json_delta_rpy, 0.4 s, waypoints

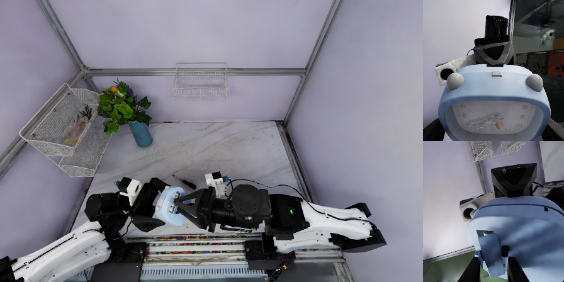R 47 13 421, 22 96 -19, -25 -14 -96, 25. L 62 58 380, -22 -91 34, -97 26 6, 90. Camera -119 -59 882, 63 -2 -77, -2 -100 0

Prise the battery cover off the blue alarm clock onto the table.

{"right": {"position": {"x": 2.0, "y": 2.0, "z": -20.0}, "rotation": {"roll": -12.9, "pitch": 3.1, "yaw": -3.8}, "grip": 0.28}, "left": {"position": {"x": -0.1, "y": -4.0, "z": -12.0}, "rotation": {"roll": 3.5, "pitch": 1.1, "yaw": -1.6}, "grip": 0.77}}
